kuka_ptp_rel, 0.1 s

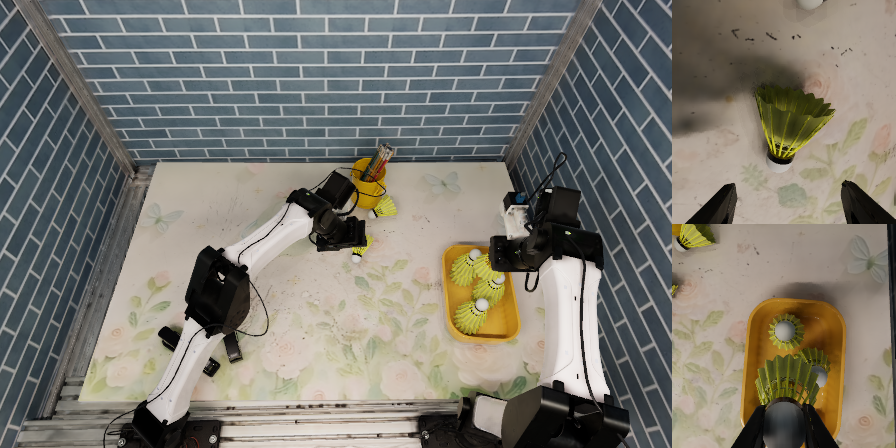R joints -18 74 77 -66 -9 -15, 293 -370 227, 46 2 -89, 0 -100 -3, 25. L joints -39 140 127 -54 14 -35, 420 -78 75, 15 -42 -89, -14 -90 41, 70. Camera -107 -22 926, 57 -2 -82, -2 -100 1

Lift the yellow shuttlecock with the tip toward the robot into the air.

R: PTP_REL {A1 -0.32, A2 1.42, A3 1.00, A4 -0.41, A5 0.71, A6 0.55}
R: GRIP(17.9)
L: PTP_REL {A1 -0.20, A2 -0.34, A3 -1.09, A4 1.07, A5 -0.84, A6 1.38}
L: GRIP(69.8)
